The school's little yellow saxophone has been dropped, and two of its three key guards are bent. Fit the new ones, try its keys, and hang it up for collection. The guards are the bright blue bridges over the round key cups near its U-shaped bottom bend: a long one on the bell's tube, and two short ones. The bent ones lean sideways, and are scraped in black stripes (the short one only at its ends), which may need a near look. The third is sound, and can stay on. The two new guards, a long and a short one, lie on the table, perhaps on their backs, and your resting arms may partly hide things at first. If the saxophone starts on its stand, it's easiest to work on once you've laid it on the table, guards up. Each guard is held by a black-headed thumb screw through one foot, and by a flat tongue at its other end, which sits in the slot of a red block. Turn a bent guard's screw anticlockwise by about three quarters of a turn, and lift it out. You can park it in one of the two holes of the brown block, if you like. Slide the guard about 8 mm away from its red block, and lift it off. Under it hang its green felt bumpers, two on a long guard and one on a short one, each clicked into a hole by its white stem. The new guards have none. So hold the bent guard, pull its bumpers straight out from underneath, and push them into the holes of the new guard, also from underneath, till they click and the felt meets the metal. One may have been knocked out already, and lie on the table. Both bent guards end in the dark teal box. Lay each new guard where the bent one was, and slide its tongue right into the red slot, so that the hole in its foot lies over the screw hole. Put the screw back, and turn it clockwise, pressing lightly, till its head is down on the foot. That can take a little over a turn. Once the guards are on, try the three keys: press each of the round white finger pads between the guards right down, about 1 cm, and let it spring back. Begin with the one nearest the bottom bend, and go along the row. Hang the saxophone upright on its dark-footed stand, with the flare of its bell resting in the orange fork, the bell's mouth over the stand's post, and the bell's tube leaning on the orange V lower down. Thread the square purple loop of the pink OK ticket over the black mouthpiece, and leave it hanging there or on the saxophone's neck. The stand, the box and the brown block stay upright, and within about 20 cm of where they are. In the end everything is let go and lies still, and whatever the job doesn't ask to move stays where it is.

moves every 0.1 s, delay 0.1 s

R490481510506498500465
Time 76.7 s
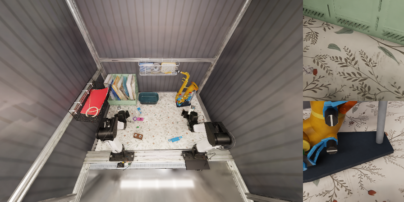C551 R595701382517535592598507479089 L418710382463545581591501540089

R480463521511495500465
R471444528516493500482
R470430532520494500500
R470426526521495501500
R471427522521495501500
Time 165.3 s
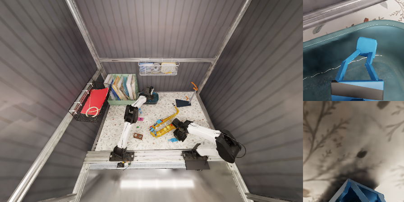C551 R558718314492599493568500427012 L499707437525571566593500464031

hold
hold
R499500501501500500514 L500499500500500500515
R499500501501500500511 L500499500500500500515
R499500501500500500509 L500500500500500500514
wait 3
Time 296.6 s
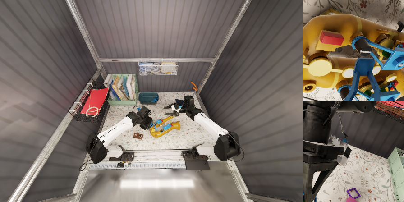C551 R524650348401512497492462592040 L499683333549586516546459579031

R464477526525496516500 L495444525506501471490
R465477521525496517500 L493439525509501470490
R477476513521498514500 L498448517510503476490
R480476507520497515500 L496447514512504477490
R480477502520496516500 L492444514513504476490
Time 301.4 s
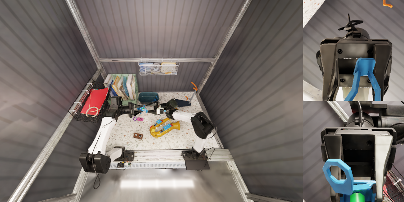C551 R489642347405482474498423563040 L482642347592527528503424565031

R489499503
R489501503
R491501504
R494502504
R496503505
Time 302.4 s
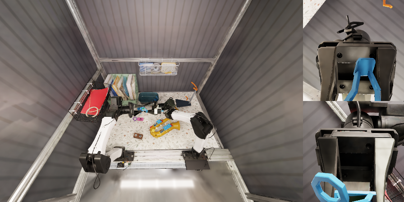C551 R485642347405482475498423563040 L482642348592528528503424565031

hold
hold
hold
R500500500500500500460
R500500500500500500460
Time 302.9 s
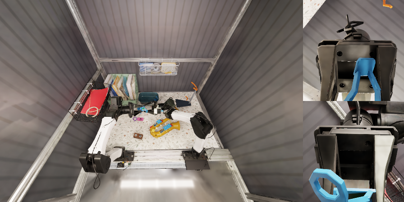C551 R485642348405482476499423563029 L482642348592528528503424565031

R500500499500500500483
R500500499500500500489
R500500500500500500489
R500500500500500500489
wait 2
R504501502
R509502504
R515504506
R520506506
R526508508
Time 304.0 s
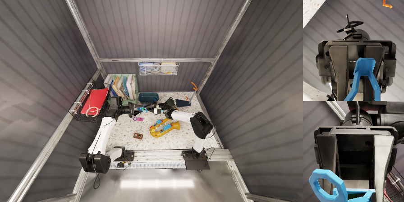C551 R486642348405482476499423563012 L482642348592527528503424565031

R527508508
R523508503
R518508499
R516508498
R514509499
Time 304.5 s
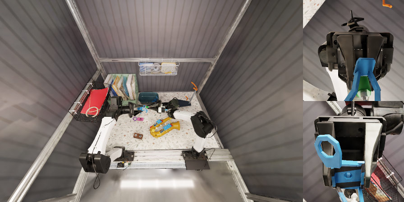C551 R493643351405481477501422563012 L482642348592527528503424565031

R514510500
R513510500499498498490
R513510500499498498490
R510509499498499498490
R508509499498499498490
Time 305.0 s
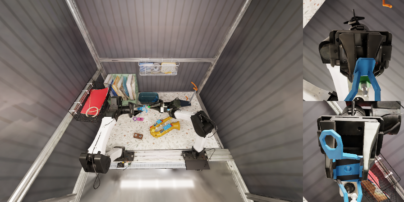C551 R497643352405480477501421562012 L482642348592527528503424565031

R505509498498499498490
R505508498498499498490
R505508499498499498490
R505508499498499498490
R504505499
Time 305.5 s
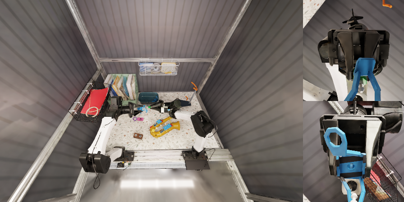C551 R498644352405481477500422563012 L482642348592527528503424565031

R503503499
R501501499
hold
hold
hold
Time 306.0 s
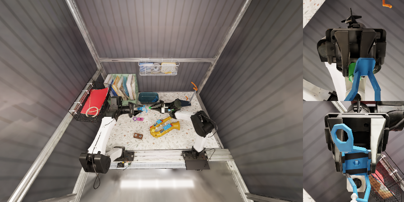C551 R498646352405482476499423563012 L482642348592527528503424565031

L500487514506499505490
L500472530511499511490
L498461544517498516490
L497460548520498519490
L497479543518498521490
L498494542516498522490
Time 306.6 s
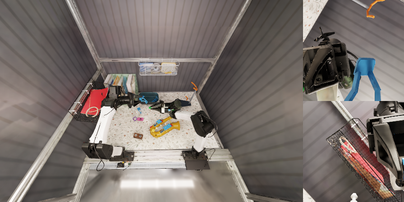C551 R498646352405482476499423563012 L481628363587533536511415551031

L498506529510499517490
L497513530510499517490
L497515533512500518490
L499511529512500516490
L499515532513501517490
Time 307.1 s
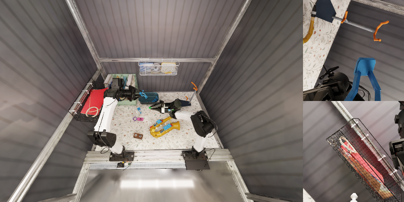C551 R498646352405482476499423563012 L480629376579544542528412539031

L498520533513501518490
L498517531513501516490
L498521534513501517490
L499521536515502518490
L500516535515502517490
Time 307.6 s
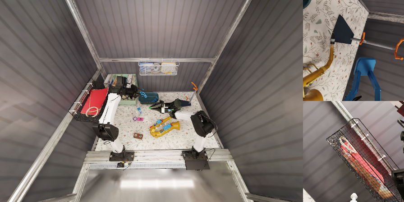C551 R498646352405482476499423563012 L479638387571553546545416529031

L499518537516502518490
L498519538516503519490
L498515534515503517490
L498518536515503518490
L499521537515503520490
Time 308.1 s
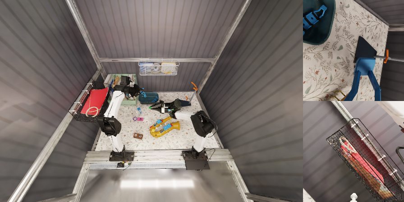C551 R498646352405482476499423563012 L477648399562561550561423518031

L500517533514503518490
L499519535514504519490
L498522536514504520490
L498516533513504518490
L499521533513504519490
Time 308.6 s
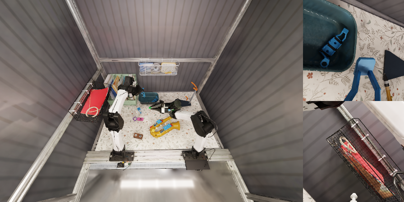C551 R498646352405482476499423564012 L476658410551567554576436507031

L499523534513505521490
L499517530512504518490
L499521532512505519490
L498523532512505521490
L499517528511504518490
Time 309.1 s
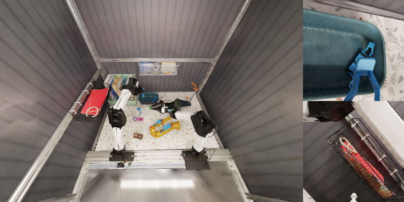C551 R498646352405482476499423564012 L475669419540572557588453497031

L499522529511505520490
L499525530511506522490
L499517527510505518490
L499522527510505519490
L498525528510506521490
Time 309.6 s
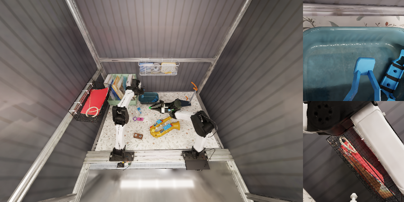C551 R498646352405482476499423563012 L474680427529575559596473487031

L499518524509505518490
L500524523507504517490
L500529521505504516490
L501524520505503514490
L502528517502502510490
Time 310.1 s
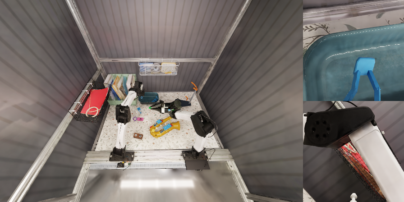C551 R498646352405482476499423563012 L472691433519577561598492480031

L503526513501501507490
L504523512501501505490
L504515509501500504490
L504512509502500503490
L505510508502500503490
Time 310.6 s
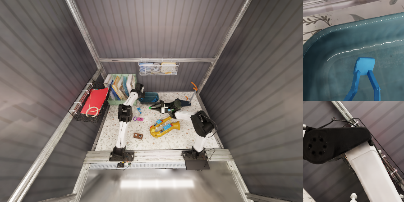C551 R498646352405482476499423563012 L472702435515580558598497478031

L505511508501500503490
L505512508
L504513506
L504513504500500503490
L504513504
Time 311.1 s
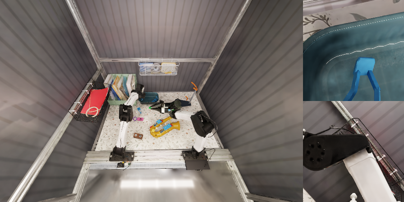C551 R498646352405482476499423564012 L472704437515581557598498478031

L504515505499500503490
L504512504
L504507504
L503504502
L503503502
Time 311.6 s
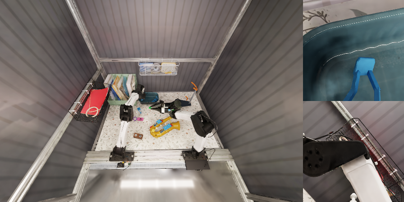C551 R498646352405482476499423564012 L473708437514582556597498478031

L504503502
L504504502
L504503502
L503503502
hold
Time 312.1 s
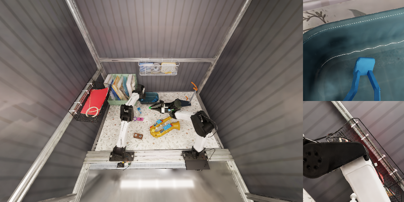C551 R498646352405482476499423564012 L473708438513582556597500478031

hold
L499499501
L499498501
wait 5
L499499500500500499515
L499499500500500499515
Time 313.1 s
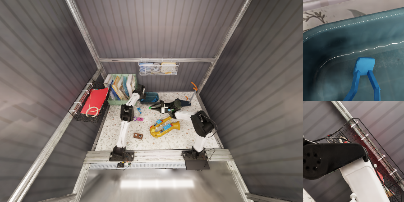C551 R498646352405482476499423564012 L474709438512582556597500478031

L500499500500500500514
hold
hold
hold
hold
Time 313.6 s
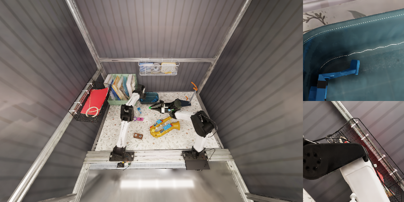C551 R498646352405482476499423564012 L474708438512582556597500478045

hold
L499483498503500499500
L499464496506500498500
L499451490507497497500
L500435486509495496500
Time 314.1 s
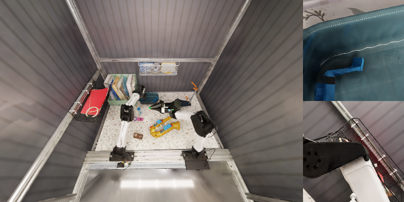C551 R498646352405482476499423564012 L473708437512582556597500478045

L500444480507488495500
L500464474503483495500
L501491466497479495500
L501509463493477496500
L497513460492475496500
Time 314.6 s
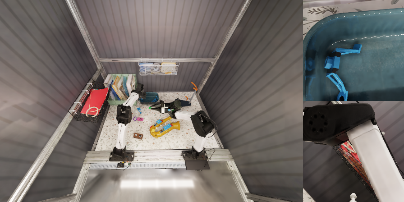C551 R498646352405482476499423563012 L473697428507581559600497491045

L493508459494473497500
L489502457496473498500
L487499457498472499500
L489494469500479499500
L489496470501480500500
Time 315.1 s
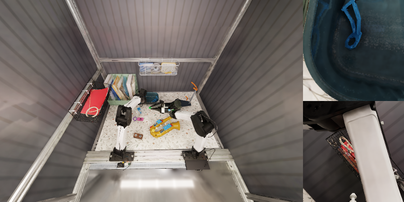C551 R498646352405482476499423563012 L472706412493587549598497519045

L488498469501480501500
L488500466500481501500
L490497470501483501500
L490494475502485502500
L489493478502487502500
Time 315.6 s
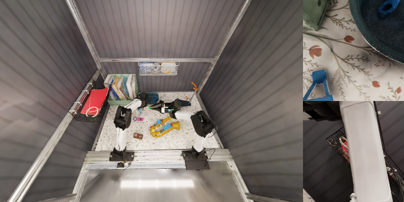C551 R498646352405482476499423563012 L469709402484588545593498538045

L490493481502489502500
L491494482501491502500
L492494483501492502500
L492494483501493502500
L492494482501493502500
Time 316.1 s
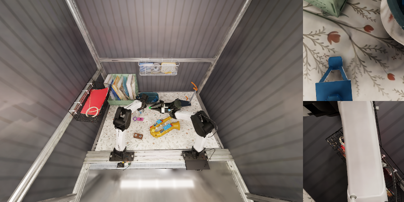C551 R498646352405482476499423563012 L467710397478587544588499547045

L492494483501494502500
L494493486501495502500
L495492489501496502500
L495492491501497502500
L495492491501498502500
